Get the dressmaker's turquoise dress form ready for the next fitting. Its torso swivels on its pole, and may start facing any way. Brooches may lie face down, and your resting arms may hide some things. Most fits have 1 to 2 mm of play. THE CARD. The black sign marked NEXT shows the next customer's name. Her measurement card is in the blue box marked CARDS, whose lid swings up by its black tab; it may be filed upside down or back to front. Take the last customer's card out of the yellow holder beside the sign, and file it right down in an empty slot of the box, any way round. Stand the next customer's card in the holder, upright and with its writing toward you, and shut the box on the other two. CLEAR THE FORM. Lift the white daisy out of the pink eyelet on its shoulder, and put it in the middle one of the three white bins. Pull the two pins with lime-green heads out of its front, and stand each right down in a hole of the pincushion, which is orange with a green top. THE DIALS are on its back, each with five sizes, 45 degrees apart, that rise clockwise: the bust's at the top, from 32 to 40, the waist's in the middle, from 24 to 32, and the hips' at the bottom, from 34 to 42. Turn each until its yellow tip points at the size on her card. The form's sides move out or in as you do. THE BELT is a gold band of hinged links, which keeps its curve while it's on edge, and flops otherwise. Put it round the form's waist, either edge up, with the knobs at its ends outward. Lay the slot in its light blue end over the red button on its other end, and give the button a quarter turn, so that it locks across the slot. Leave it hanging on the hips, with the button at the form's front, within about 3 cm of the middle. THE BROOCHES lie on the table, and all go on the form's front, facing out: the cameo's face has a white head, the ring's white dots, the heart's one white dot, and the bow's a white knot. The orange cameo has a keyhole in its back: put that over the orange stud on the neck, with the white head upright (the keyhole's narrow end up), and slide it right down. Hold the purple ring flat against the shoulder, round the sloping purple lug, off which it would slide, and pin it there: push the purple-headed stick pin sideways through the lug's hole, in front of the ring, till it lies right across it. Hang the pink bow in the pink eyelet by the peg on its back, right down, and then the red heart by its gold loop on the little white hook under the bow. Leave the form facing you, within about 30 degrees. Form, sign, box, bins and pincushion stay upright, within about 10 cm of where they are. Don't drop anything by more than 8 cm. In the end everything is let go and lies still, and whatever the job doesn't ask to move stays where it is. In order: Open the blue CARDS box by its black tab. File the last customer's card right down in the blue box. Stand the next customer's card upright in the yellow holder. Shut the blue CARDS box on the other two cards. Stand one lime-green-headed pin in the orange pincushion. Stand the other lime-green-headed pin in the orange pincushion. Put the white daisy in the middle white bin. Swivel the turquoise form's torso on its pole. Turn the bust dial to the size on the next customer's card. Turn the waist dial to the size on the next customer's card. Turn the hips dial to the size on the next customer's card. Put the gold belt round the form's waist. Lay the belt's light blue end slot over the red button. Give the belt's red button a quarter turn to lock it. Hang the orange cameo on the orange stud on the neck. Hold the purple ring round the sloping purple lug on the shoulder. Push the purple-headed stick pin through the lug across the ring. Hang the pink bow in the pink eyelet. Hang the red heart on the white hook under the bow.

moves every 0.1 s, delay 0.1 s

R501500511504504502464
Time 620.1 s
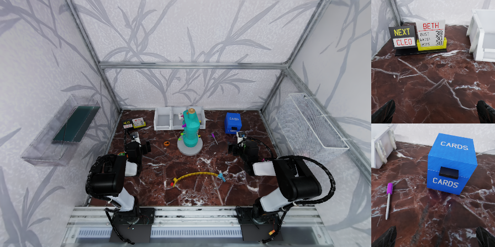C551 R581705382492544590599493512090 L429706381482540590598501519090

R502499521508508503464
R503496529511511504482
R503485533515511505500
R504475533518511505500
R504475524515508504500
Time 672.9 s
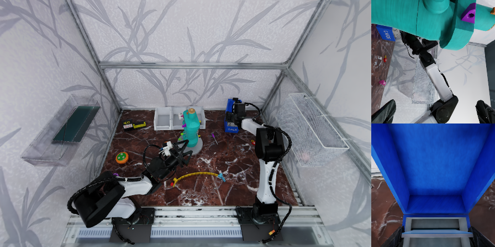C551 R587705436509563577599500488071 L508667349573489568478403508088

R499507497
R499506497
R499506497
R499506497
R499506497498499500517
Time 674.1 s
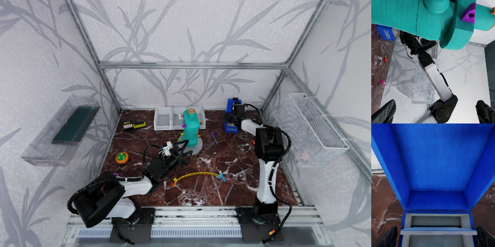C551 R587707435509564576599499489088 L508667349573489568478403508088

R498474478
R498465473
R498462471
R499459473504501501500
R500459477506502502500
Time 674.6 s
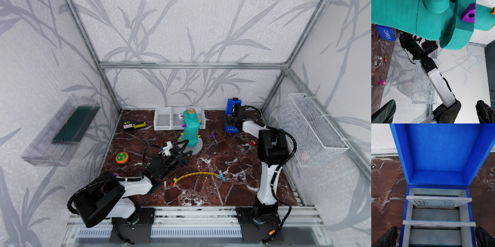C551 R585706424508570571600498492088 L508667349573489568478403508088

R501461489508502502500
R500467492506502502500
R500472492505502502500
R500474490503502502500
R499473491504502502500
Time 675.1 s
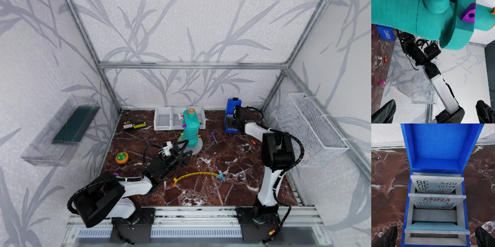C551 R585704418507572569600498491088 L508667349573489568478403508088

R500471493505502502500
R500471493505502502500
R500472493504502502500
R500472494505502502500
R500473497505501501500
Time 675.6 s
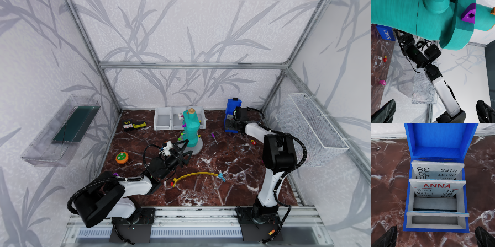C551 R584704414507575566600499491088 L508667349573489568478403508088

R500473500506501501500
R501472503507502501500
R501471504508502501500
R501470505509502501500
R501470505509502501500
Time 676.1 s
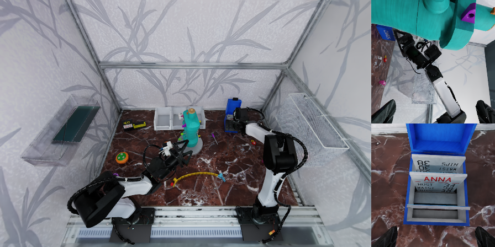C551 R584704413507576565600499491088 L508667349573489568478403508088

R501473505508502501500
R501482505506501501500
R501492504503501500500
R501499502
hold
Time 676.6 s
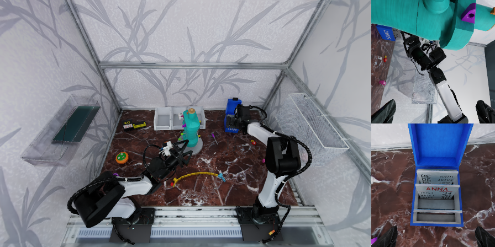C551 R584697414506572569600501491088 L508667349573489568478403508088

hold
hold
hold
hold
hold
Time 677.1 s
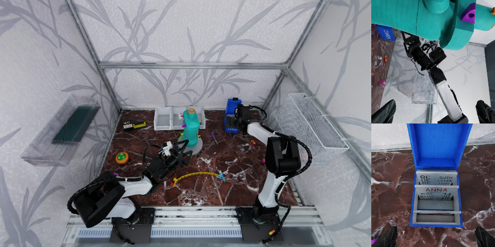C551 R584696414507571570600500490088 L508667349573489568478403508088

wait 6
R503508506501501500500
R506514511
R507517513501502500500
R507520513
R506516513
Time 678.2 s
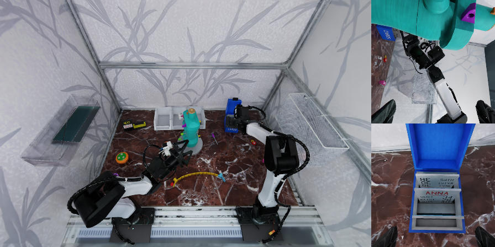C551 R584700416507571570599500490088 L508667349573489568478403508088

R506510514
R506505512
R506505511
R506507511
R506509512
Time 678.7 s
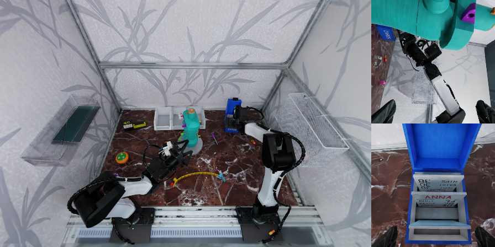C551 R584703419507571570599500490088 L508667349573489568478403508088

R506510511
R506509509
R506506507
R506504506
R505503505
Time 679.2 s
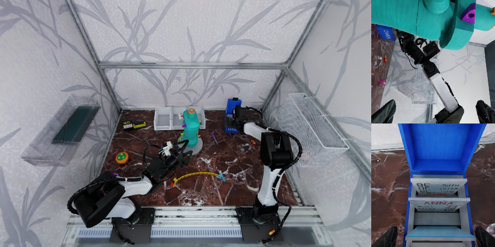C551 R585705421507571570599500489088 L508667349573489568478403508088

R505503505
R504503503
R502503501
hold
hold
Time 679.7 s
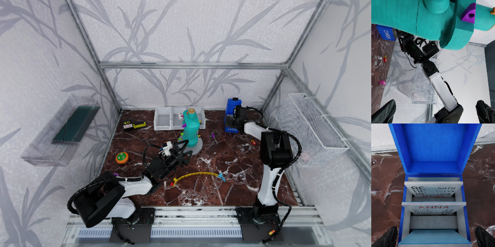C551 R586705422508571570599500488088 L508667349573489568478403508088

hold
R499500500501500500478
R499500500501500500478
R499500500500500500489
R500502499500500500495
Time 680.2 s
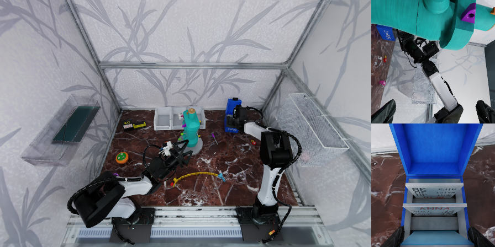C551 R586705422508570571599501488071 L508667349573489568478403508088

R500502499500500500495
R500501499500500500495
R500492499500500500505
R500483499
R500470499
R500457499
R500446498
R500437497
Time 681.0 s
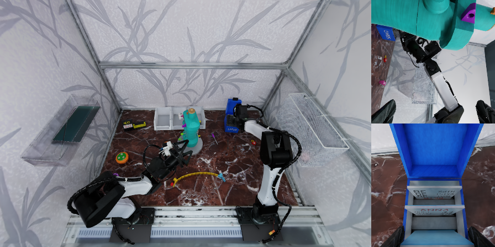C551 R586701423508572569599500488071 L508667349573489568478403508088

R500445496
R500460494
R500478491
R500488491
R500486494
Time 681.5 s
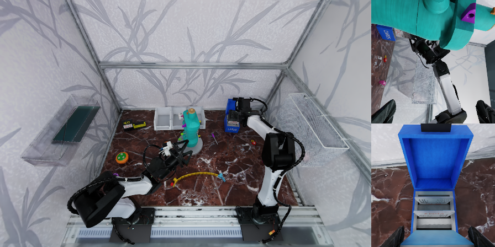C551 R586691422508572569599500488071 L508667349573489568478403508088

R500485498
R500488501
R500494502
R500499502
hold
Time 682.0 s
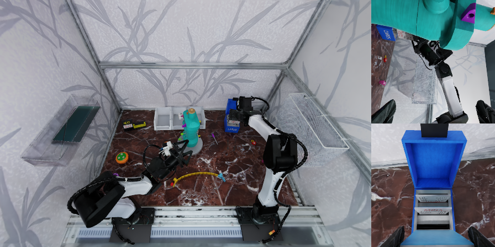C551 R586687422508570570599501488071 L508667349573489568478403508088

hold
hold
hold
hold
hold
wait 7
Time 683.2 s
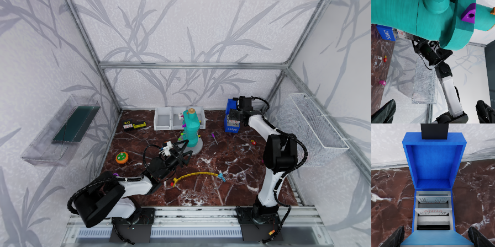C551 R586687422508570571599501488071 L508667350573489568478403508088

R491498489500499506500
R482494477500499512500
R478492470500499515500
R474487465500499518500
R471486464501499520500
R474492467500499519500
R473494465499499520500
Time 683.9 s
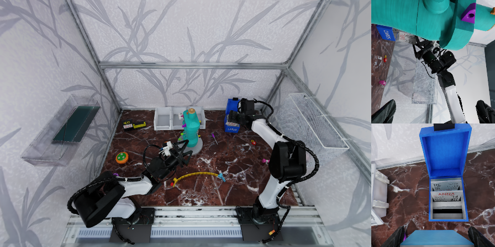C551 R579681410494569572597520489071 L508667350573489568478403508088

R472494465499499521500
R474495467499499519500
R473492466499499520500
R473491465499499521500
R475494467499499519500
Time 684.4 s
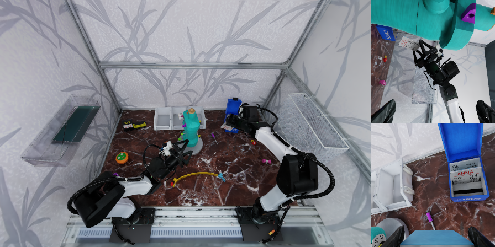C551 R570677398479565573590541489071 L508667350573489568478403508088

R474493465499499520500
R473493464499499521500
R476495467498499519500
R475493466498499520500
R474492466499499521500
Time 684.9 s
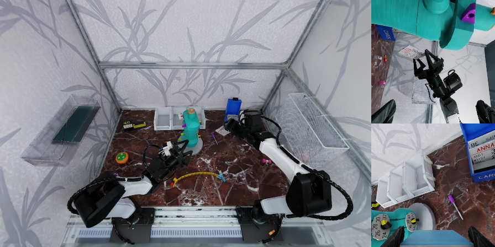C551 R562672385465558574579561490071 L508667350573489568478403508088

R476495467498499519500
R475494466498499520500
R475492466498499521500
R478495469498499519500
R477494468498499520500
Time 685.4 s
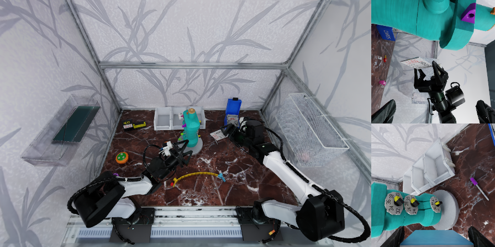C551 R553667371452547574563578491071 L508667350573489568478403508088

R477493467498500520500
R479496469498500518500
R480494469498501519500
R480493470498502520500
R483496474497502518500
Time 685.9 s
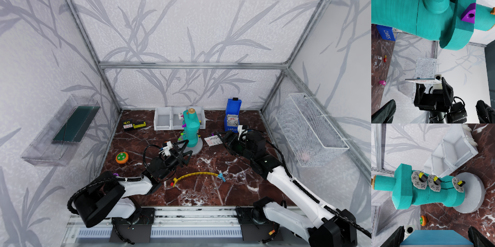C551 R544663358440534572543590493071 L508667350573489568478403508088

R481497482498503517500
R481499491498504515500
R480502494498504513500
R489502499498504509500
R493505507499505506500
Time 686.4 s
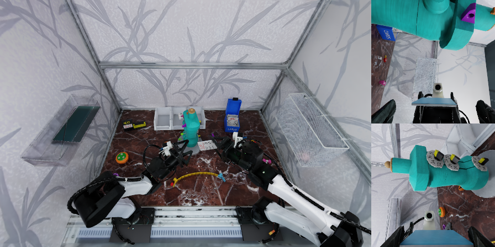C551 R535660351433523571526596493071 L508667350573489568478403508088

R495509512499504503500
R493512512498503501500
R494512510
R494509508
R494507508
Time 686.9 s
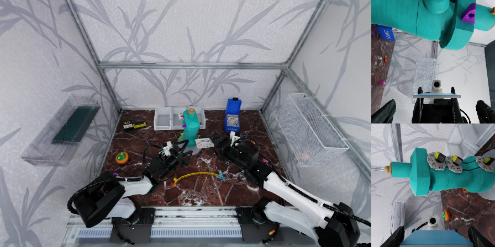C551 R533661354435523573524597491071 L508667350573489568478403508088

R493505508
R494504507
R496501505
R497499504
R498498503
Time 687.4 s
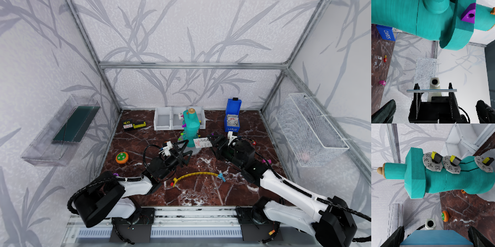C551 R531663356435523573524597491071 L508667350573489568478403508088

R498499503
R499500502
R499499502
R499499502
R499499502
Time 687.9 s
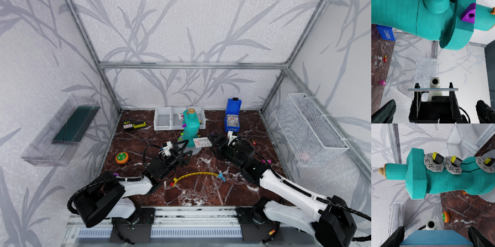C551 R531663356435523573524597491071 L508667350573489568478403508088

hold
hold
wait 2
L508499504
L515499507
L517498507
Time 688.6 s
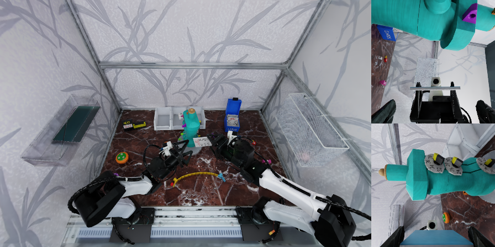C551 R531663357436522573523597491071 L509669351573490568479403509088

L516493507
L512490507
L511490508
L509492505
L509493504
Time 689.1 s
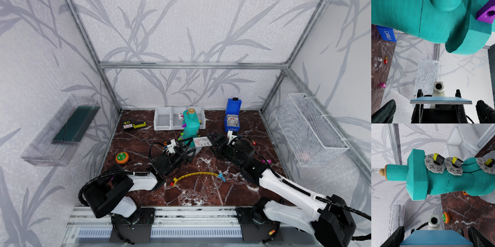C551 R531663357436522573523597491071 L513668354573490568478403509088

L509494504
L510493505
L510493505
L508493503
L507494501
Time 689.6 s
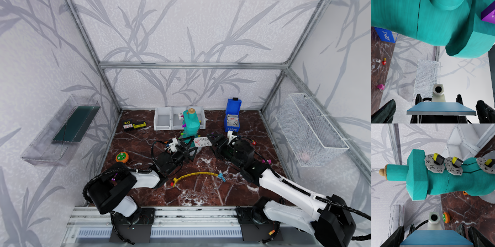C551 R531663357436522573523597491071 L516668356572490568478403509088

L505495500
L505496500
L504495500
L504495500
L503496499
L502498499
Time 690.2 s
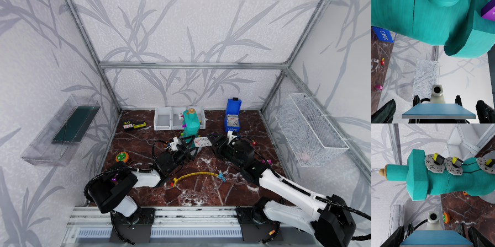C551 R531663357436522573523597491071 L517667356573489568477403509088

hold
hold
hold
L500499500500500500478
L500500500499500499478
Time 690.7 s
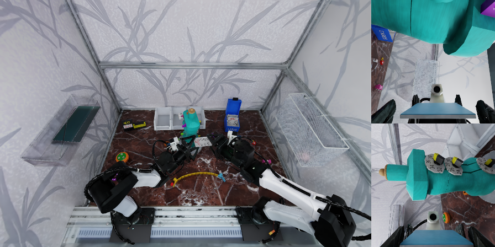C551 R531663357436522573523597491071 L517667356573489568478403508078

L500500500499500499489
L501501500499500500495
L501501500499500500495
L500501500499500500495
L500501500499500500505
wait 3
R500500500500500500517
R500500500500500500517
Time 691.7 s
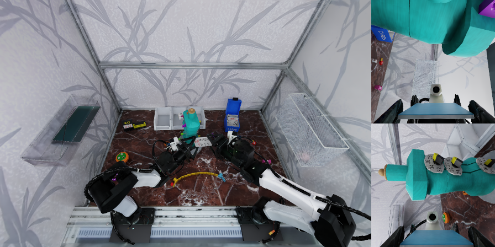C551 R531663357436523573523597491077 L517667356573489568477403508072

R500500500500500500510
hold
hold
L500498500
R510498491 L500498500
R519495482 L500498500
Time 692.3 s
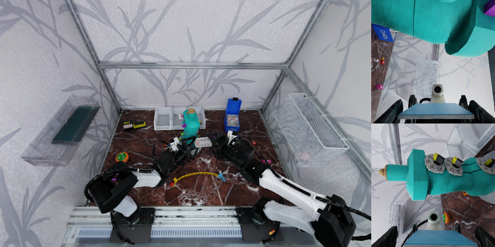C551 R531662357436522573523597491087 L517667356573490568478403509072

R530496488501502495500
R535504498500502490500
R535513523500503482500 L498506500
R531519540500502476500 L498505500
R527517550501501473500 L481507501499499510500
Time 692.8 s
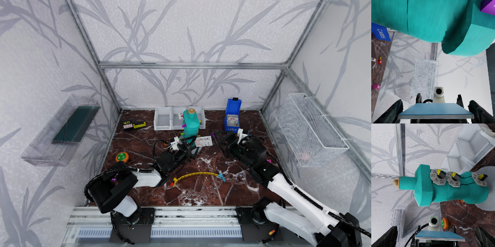C551 R544657361443524579531595494087 L517666356573489568477403509072

R526518551502500472500 L463510503499498519500
R526518550503500471500 L449511505499497526500
R528513551504500471500 L449515506498499530500
R529512552504501471500 L455529507494502534500
R530513553503501471500 L457538510491503536500
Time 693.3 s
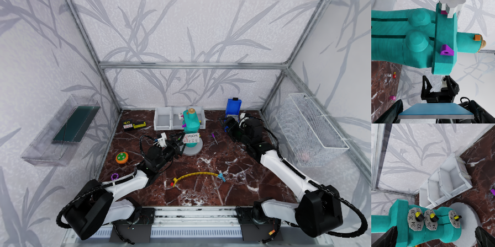C551 R555661386457537583559581495087 L497666360566505575501400506072

R532515553503502472500 L458534515491504535500
R534516554503503471500 L457526517493504534500
R536517554502504471500 L456522521494505533500
R536516554502505471500 L456521524494505533500
R537515554502506471500 L455524528493505533500
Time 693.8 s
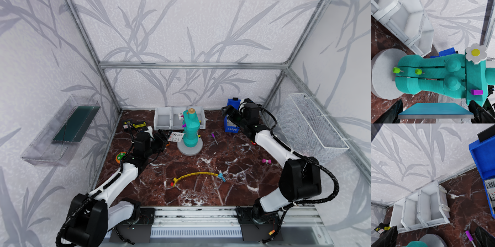C551 R565663410472541587580559497087 L477673372554537576540410515072

R538515554502506471500 L454524530493504532500
R539516555501506471500 L453521533495504531500
R540517555501507471500 L453518536496503531500
R540518554500507471500 L452515539496502531500
R540519553500507471500 L450513542497501531500
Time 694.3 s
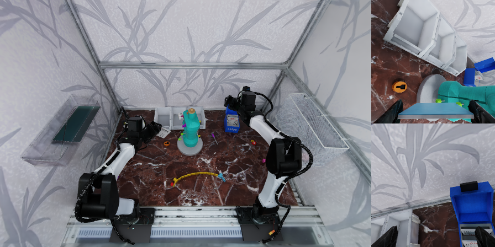C551 R576664434491539591595532495087 L458680387536560572571432521072

R541520553499507471500 L448513543497500530500
R541520553499508471500 L447514544497499530500
R532520534497506479500 L447514545496499530500
R521521514495504486500 L447512546496499529500
R513520499493503492500 L446511546496498529500
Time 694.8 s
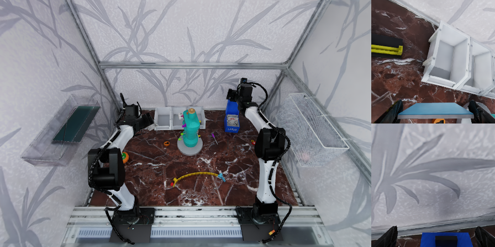C551 R587666453507535594599506491087 L439684407512570570589462523072

R509514498495502495500 L445512545496497529500
R508514498495502497500 L447513544496497528500
R507513498495502498500 L447513543496497528500
R507513499496501498500 L459521530496498521500
R506510500497501499500 L470529518497498515500
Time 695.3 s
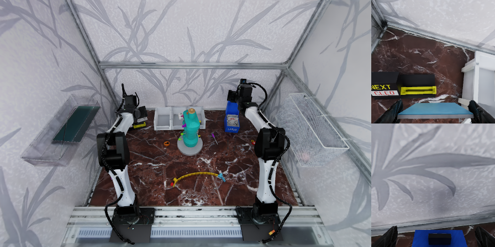C551 R588667453509537592599502490087 L422689426487571569596492526072

R504508500 L482524506497498509500
R502507500 L489513505500499505500
R499503500 L492507504501499503500
L493506504
L494507502
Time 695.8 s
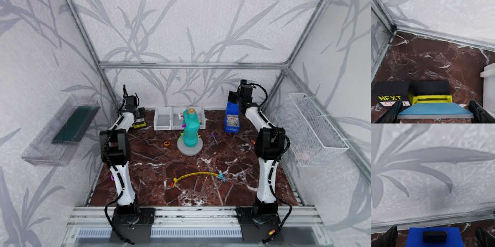C551 R589669453510539592599501489087 L419693427482572568597500526072

L494508502
L494508501
L495507501
L497505500
L500502500
